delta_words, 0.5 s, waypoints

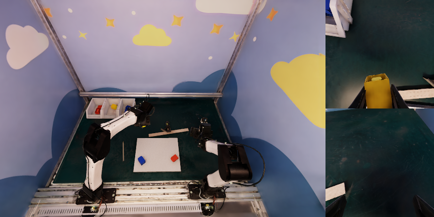R 288 831 537, 13 62 77, 98 2 -18, 97. L -120 785 571, -5 88 47, 99 -2 14, 35. Camera 891, 2 74 67, 100 -3 0

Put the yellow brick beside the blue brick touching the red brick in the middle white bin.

R right 0 L left 173 up 49 away 91 tipaway 2 cw 6 tipleft 1 close 5
